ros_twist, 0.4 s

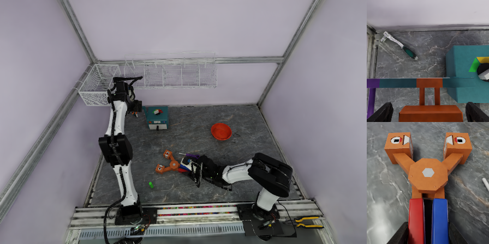R 218 53 27, 33 74 -58, 91 -41 0, 41. L 554 362 201, 56 0 -83, -2 -100 -1, 84. Camera -106 77 873, 63 -2 -78, -3 -100 0

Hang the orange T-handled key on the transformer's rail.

right_twist: {linear: {x: 0.000, y: 0.000, z: 0.000}, angular: {x: 0.00, y: 0.00, z: 0.00}}
right_gripper: {position: 0.000}
left_twist: {linear: {x: -0.002, y: 0.000, z: 0.001}, angular: {x: -0.01, y: -0.01, z: 0.00}}
left_gripper: {position: 0.084}
